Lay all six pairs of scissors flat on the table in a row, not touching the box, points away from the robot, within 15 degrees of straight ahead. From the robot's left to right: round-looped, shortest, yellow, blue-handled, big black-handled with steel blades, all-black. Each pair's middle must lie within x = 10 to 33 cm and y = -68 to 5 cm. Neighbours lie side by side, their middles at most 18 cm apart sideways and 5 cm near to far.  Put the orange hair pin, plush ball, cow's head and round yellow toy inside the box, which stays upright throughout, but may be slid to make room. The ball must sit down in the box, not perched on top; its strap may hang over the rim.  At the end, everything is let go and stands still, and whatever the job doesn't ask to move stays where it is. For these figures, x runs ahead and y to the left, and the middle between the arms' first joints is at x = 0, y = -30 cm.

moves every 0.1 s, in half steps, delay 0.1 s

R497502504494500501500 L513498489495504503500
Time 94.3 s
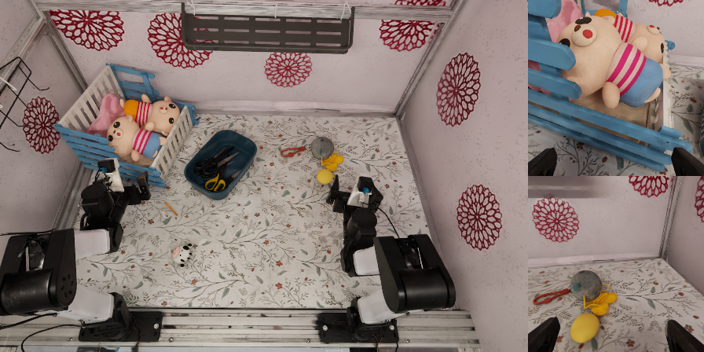C558 R572695367516508598599504483093 L411702378501533594600493502093

R496506506490502503500 L524496481489508505500
R492510515478504506500 L544492463478514509490
R489508523470506508500 L564490449471520514490
R490508521475506508500 L554500456471516514494
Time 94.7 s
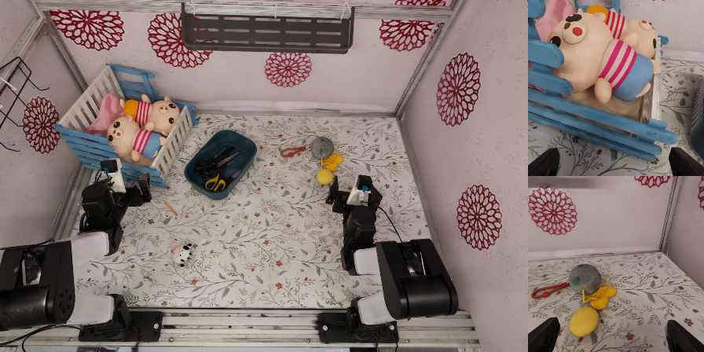C558 R571696369517515597598504483093 L416699374506538592600495496083

R491526518464508509495 L555508457463518516492
R491546518452510510495 L557514458457518517492
R492534515460508509500 L544508467465516515500
R490526516460508509500 L548504474466516517493
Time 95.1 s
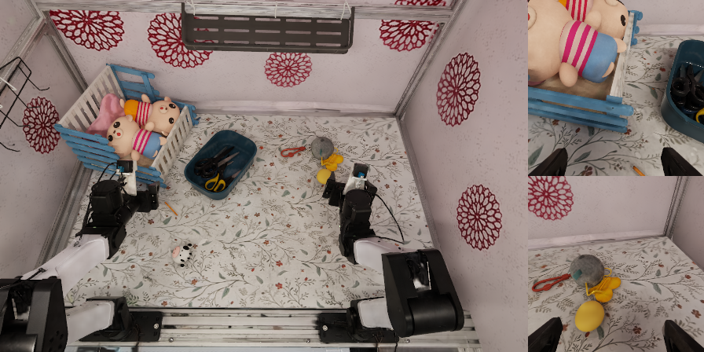C558 R569698373517532593598505480089 L427699368513552584599499485075

R490534512453510510500 L550510480461518519493
R485534519447510510500 L566508494455524522489
R483538520444512512500 L569510508453526523492
R487552513439512512494 L561520524452526524488
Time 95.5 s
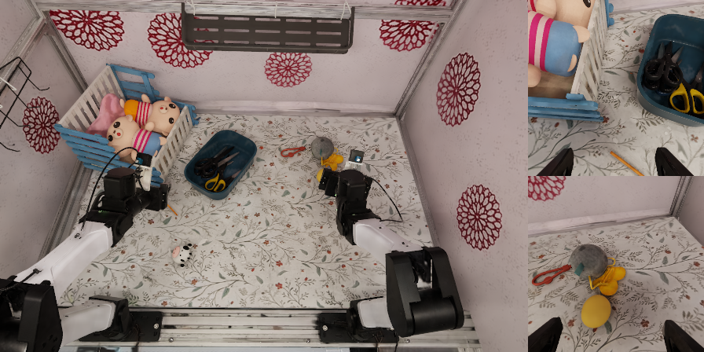C558 R566699378517550585597506477089 L438699369518567572596503474062

R487560504436512511494 L556526533452526524492
R490548494450510507500 L537520520462518519500
R486542494453508508500 L536516523464518518493
R482540495451506509500 L540514527464520518493
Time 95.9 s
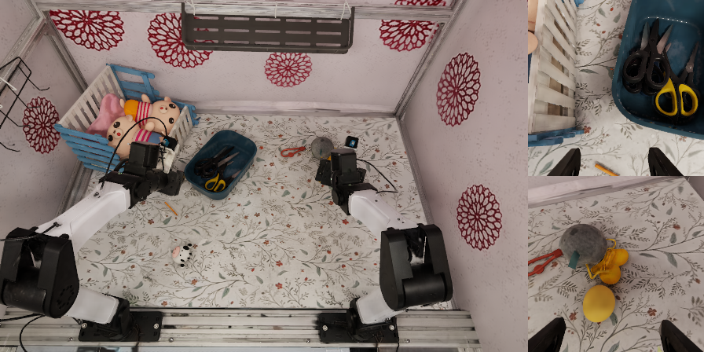C558 R565705381519570569595503470083 L446702375518581555593504463051

R483530502460506509500 L534510528471518514500
R481528503456506510495 L536514527469520515494
R481532498450506511495 L537516520466522517494
R478532506448506512500 L544512534463524516492
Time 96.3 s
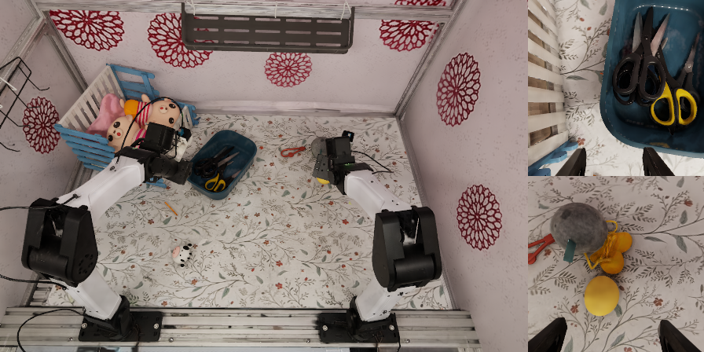C558 R562708385517583554595502467079 L452704384516589543589505455042

R479536502445508511500 L543516528461526517495
R486534485451506509500 L535518512461524515493
R491528478461506506500 L529518499464522513495
R497520470470504503500 L521516488468518511500
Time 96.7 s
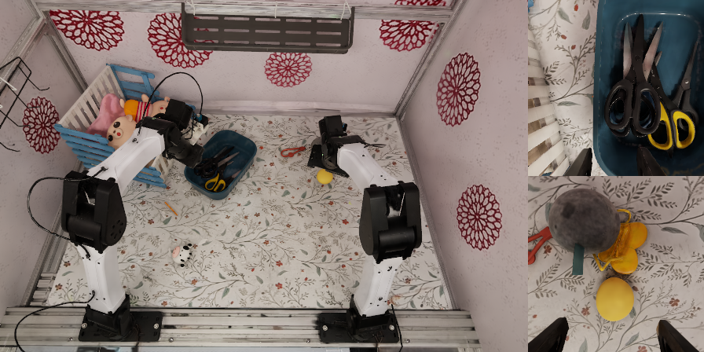C558 R559711389513592536594500465079 L458705393514594530584504446033

R499512476481504503500 L516516483473514509500
R500506482487504502500 L514514484477512507500
R501504488491502500500 L513512487480510505500
R500502491494502501500 L515510490482508504500
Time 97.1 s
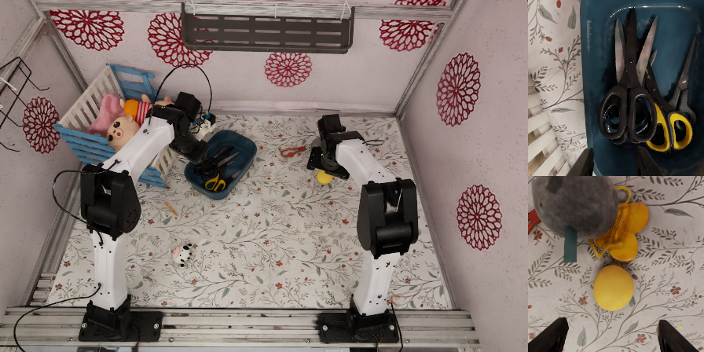C558 R559712386513594530594499465079 L461707395512597522582503442033

R500502496 L515510490485508505500
R500502496 L512510488487508504500
L511510486487508504500
L511512490487508504500
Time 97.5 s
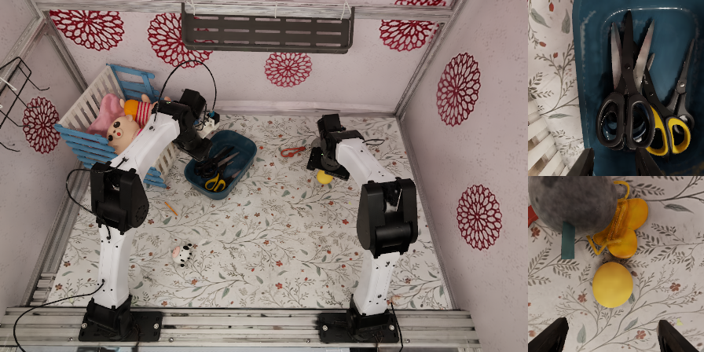C558 R559713385513595528593498464079 L462707396511598518581502441033

L511510490488506504500
L508510485487506502500
L505508479489506501500
L503504483492506502500
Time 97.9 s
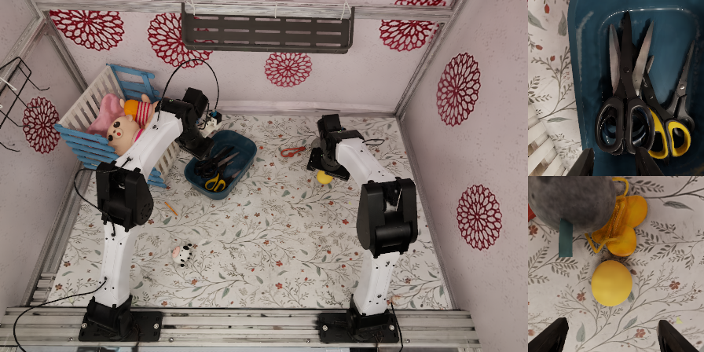C558 R559713385513595528593498464079 L463708396511598517580501440033

L505504487492504502500
L505504487492504502500
L505504488494504501500
L504506489496504500500
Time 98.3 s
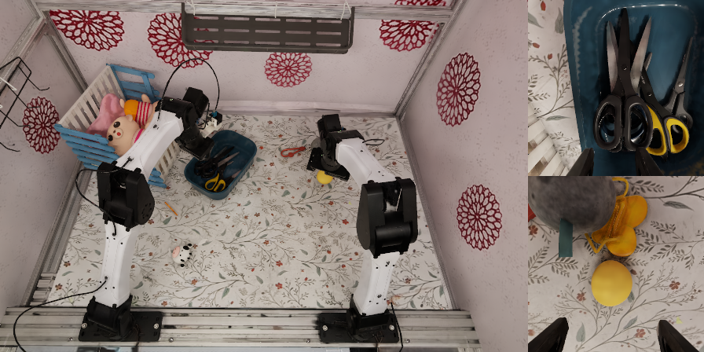C558 R559713385513595528593498464079 L463708396511598515579501439033

L501504493
L500504496
L498504496
L498504496
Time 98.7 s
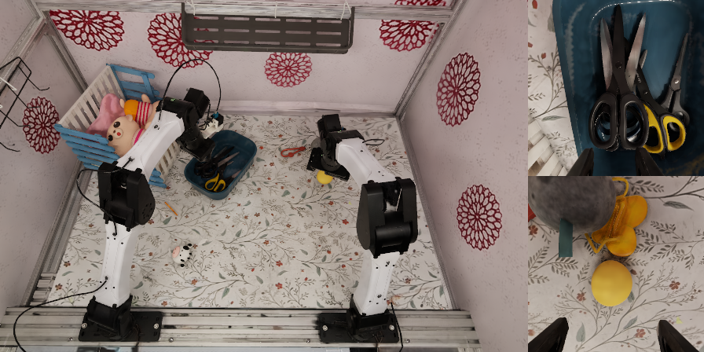C558 R559713385513595528593498464079 L464708395511598514578500438033

hold
hold
L499494503
L499494503
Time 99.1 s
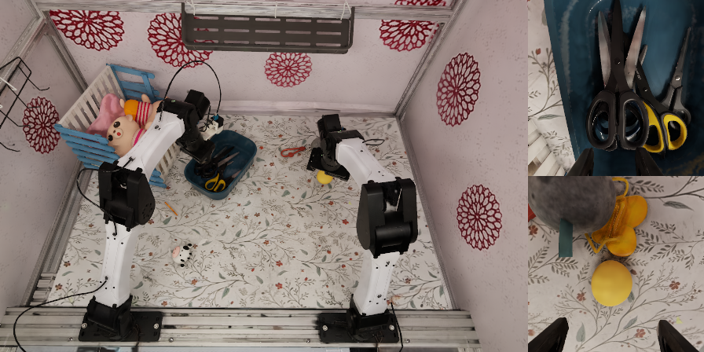C558 R559713385513595528593498464079 L464709394511599512578499438033

L499494503
L499494503
L499492503
L499492503
L499492503
L501492502
L499492503
L499494503
L501494502
L499494503
L504510503
L506528504
L508542503
L510546502
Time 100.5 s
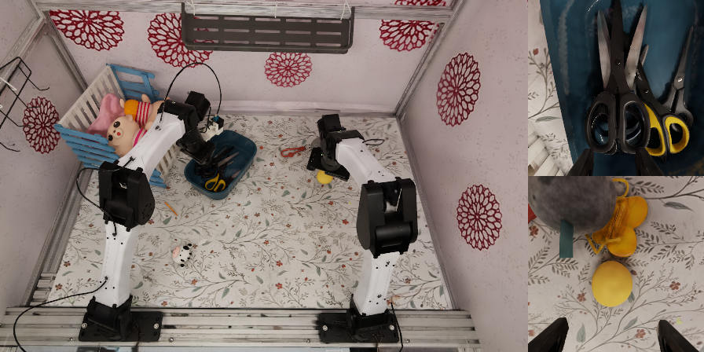C558 R559713385513595528593498464079 L463713394510599511578499438033

L511534504
L512528505
L510522506
L509518505
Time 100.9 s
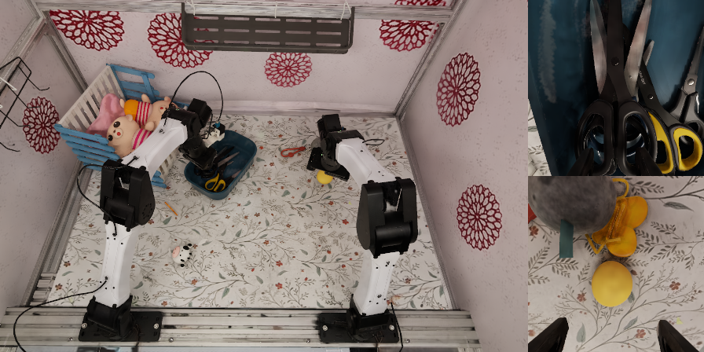C558 R559713385513595528593498464079 L464718394511599512578499438033

L506518504
L507522501
L507522501
L507520501
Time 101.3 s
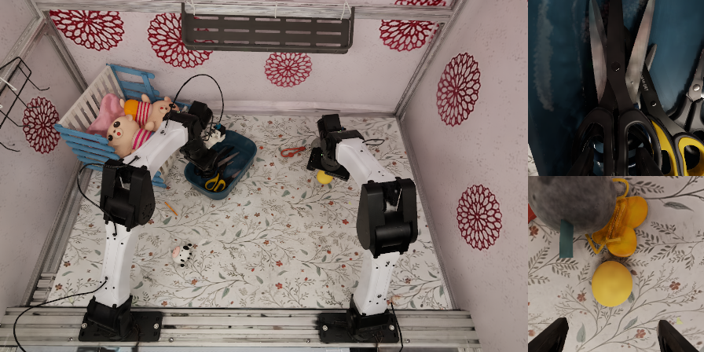C558 R559713385513595528593498464079 L464720394511599513578499438033

L504516500
L504516498
L503514496
L502514495
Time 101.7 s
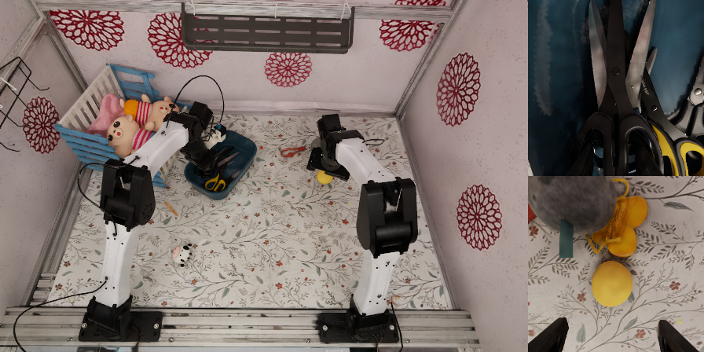C558 R559713385513595528593498464079 L465721395512598514578500438033

L502514495
L502514495
L503510496
L502506499
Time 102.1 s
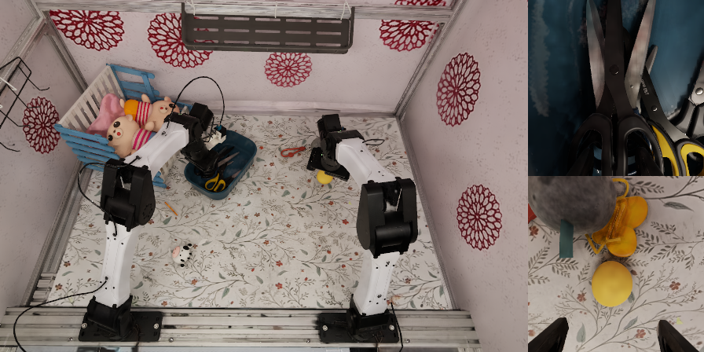C558 R559713385513595528593498464079 L465721395511598513578499437033

L499506498
L499506498
L499506498
hold
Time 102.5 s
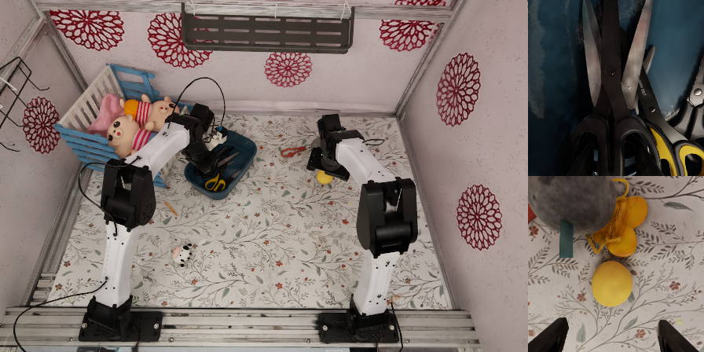C558 R559713385513595528593498464079 L465722394511598513578499438033

hold
L500502500498500501467
L500502500498500501467
L500502500498500501481
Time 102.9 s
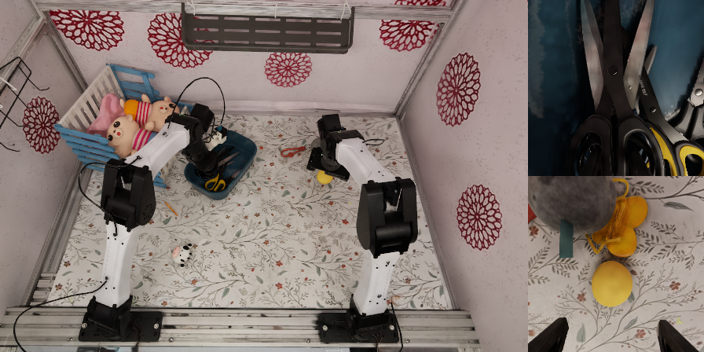C558 R559713385513595528593498464079 L465722394511599513578499438020

L500502500500500500481
L501502502500500500481
L505484502504500498490
L507466501507500496490
L511436504513502496490
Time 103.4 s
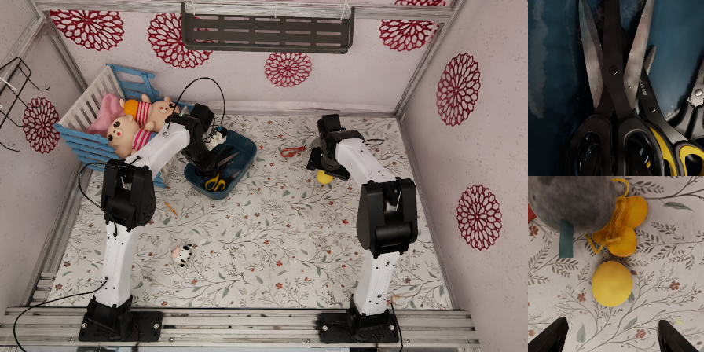C558 R559713385513595528593498464079 L465722394511599513579499438020

L513406505519502493490
L513388505522504491490
L512378507526502489490
L506402508522502491490
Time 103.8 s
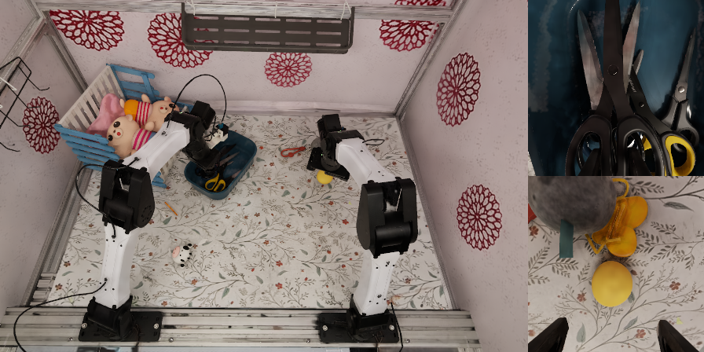C558 R559713385513595528593498464079 L467714394513598518578501437020

L504432507515500495490
L501458506512500496490
L501468506508500498490
L500468504507500496490
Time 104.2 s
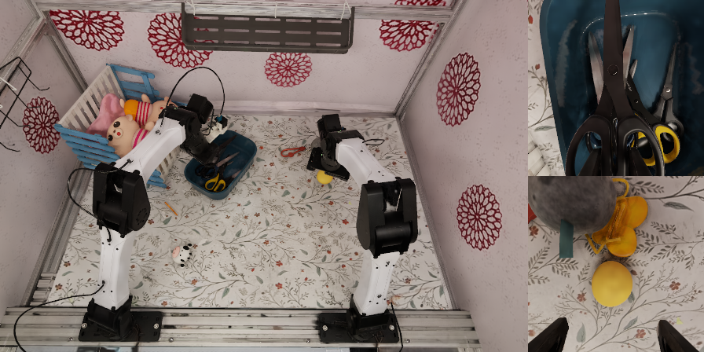C558 R559713385513595528593498464079 L468709394514597521578502437020

L502468504507500496490
L503470505507500496490
L501470506508500498490
L500476504505500497490
L501486502
hold
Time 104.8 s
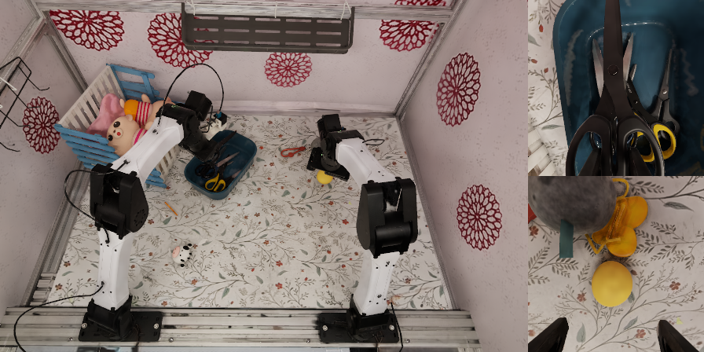C558 R559713385513595528593498464079 L468705395516596525578504437020

L500506500
L498506501
L498506501
L498506501
L500508500
L500508500
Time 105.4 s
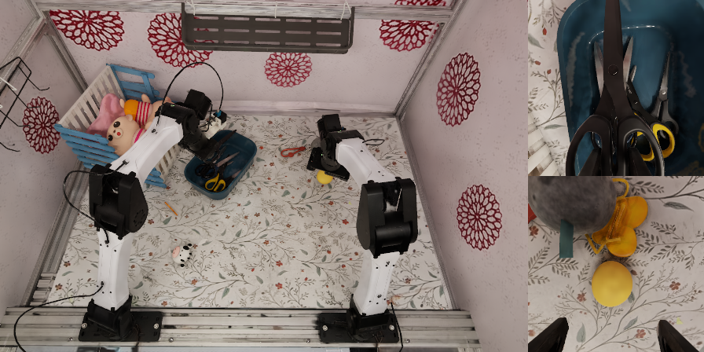C558 R559713385513595528593498464079 L468704395516596525578504437020

L498508501
L500508500
L500508500
L500508500
L500508500
L500508500
L500506500
L498506501
L507508488500498500490
L515508477500496500490
L531510454500490500490
L547496437504486500490
L551474437512482496490
L554462442517480494490
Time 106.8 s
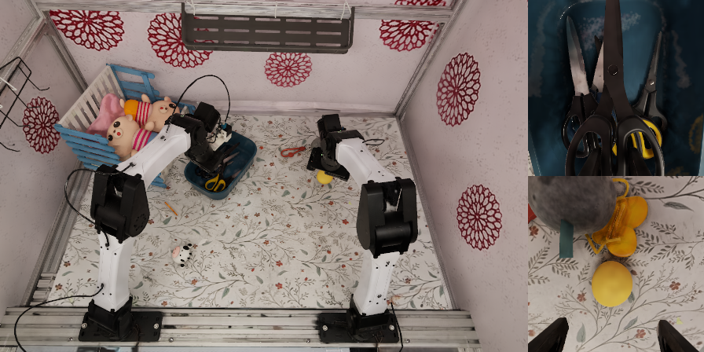C558 R559713385513595528593498464079 L474711385513597520580502439020

L550464447517476494490
L548476443515474495490
L533482459512478496490
L533484455512476496490
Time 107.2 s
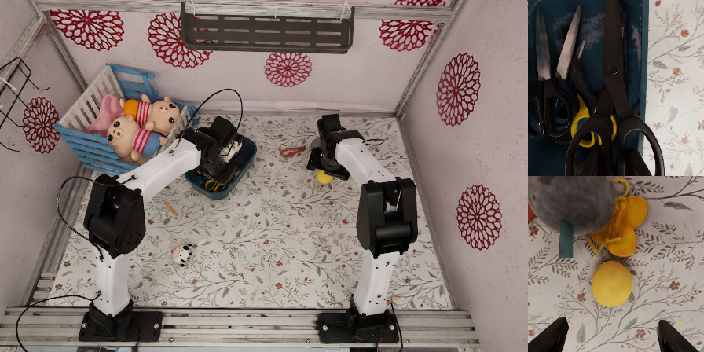C558 R559713385513595528593498464079 L483709374512596524584503445020

L534482452512474496490
L539482439512472496490
L532480451512478496490
L532480453512478496490
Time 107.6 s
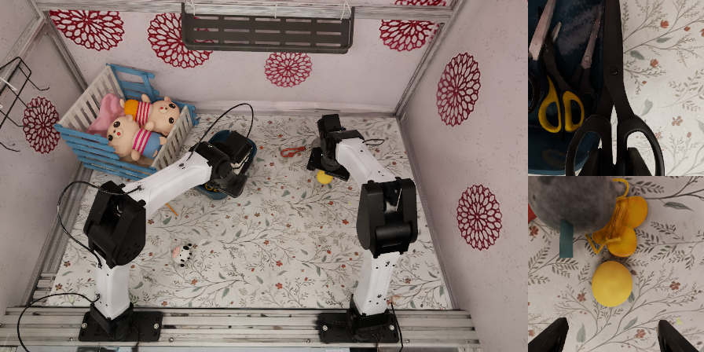C558 R559713385513595528593498464079 L490709365510596527588504453020

L530484452512476496490
L533486441511472499490
L526486449510478497490
L527484446510478497490
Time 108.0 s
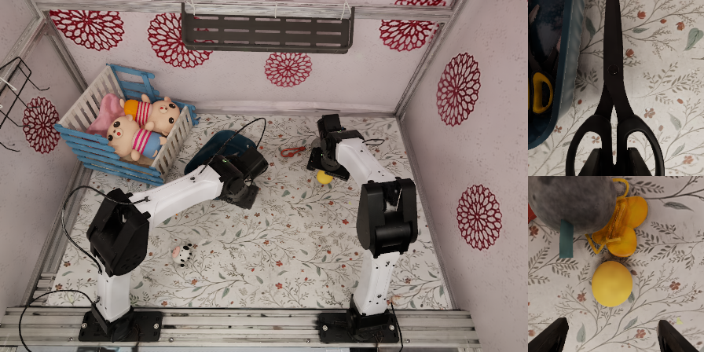C558 R559713385513595528593498464079 L498710357508595530591505460020

L522486445509474500490
L527486438511472499490
L519486448509476500490
L521488447509476500490
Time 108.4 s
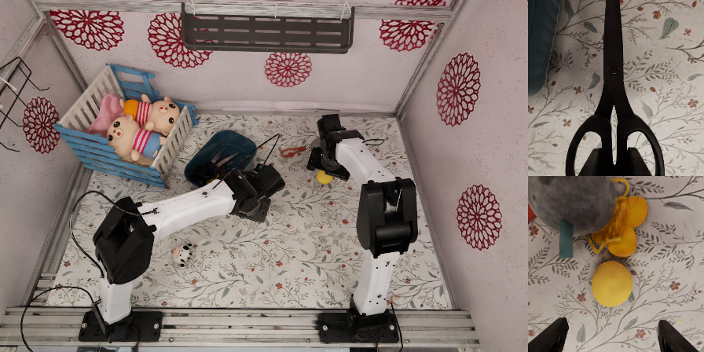C558 R559713385513595528593498464079 L505710347507594532594504467020

L521490447508474503490
L527492442508472503490
L523494455508478503490
L521508452507476505490
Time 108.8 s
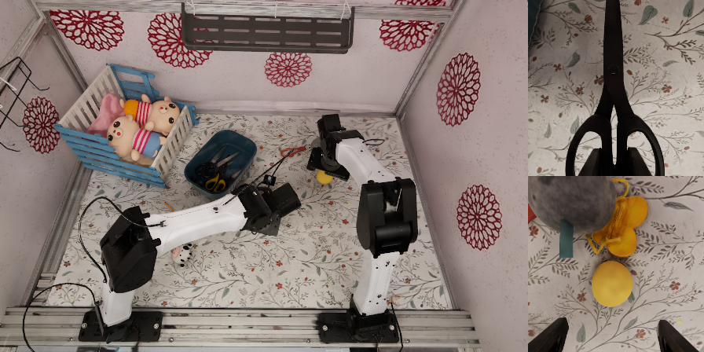C558 R559713385513595528593498464079 L512708338507593535597502475020

L517514449508472507490
L525514443508470507490
L517510454507476505490
L516514452507478505490
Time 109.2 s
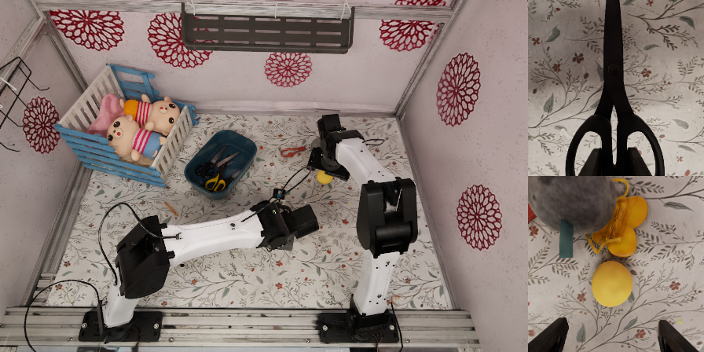C558 R559713385513595528593498464079 L519710328504593536599502484020

L515520453508480507490
L522528449509480509490
L513526458507484510490
L509536460506488508490
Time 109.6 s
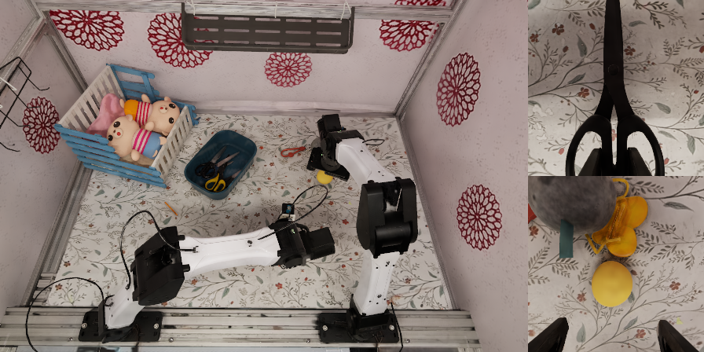C558 R559713385513595528593498464079 L526714320502593536600502490020

L506542466506490508490
L509546469508492507490
L508542476508494507490
L509538478510496506490
